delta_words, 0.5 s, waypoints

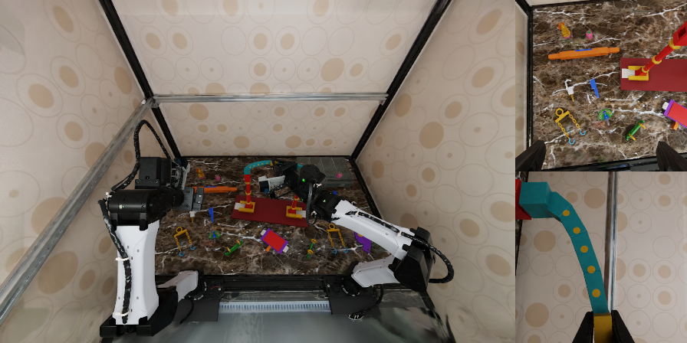R 66 519 484, -54 5 84, -5 -100 3, 13. L -224 515 333, 7 80 60, 99 0 -11, 91. Camera 897, 0 76 65, 100 0 0

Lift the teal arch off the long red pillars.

R left 58 up 26 away 48 tipnear 8 cw 12 tipright 1 close 13 L right 0
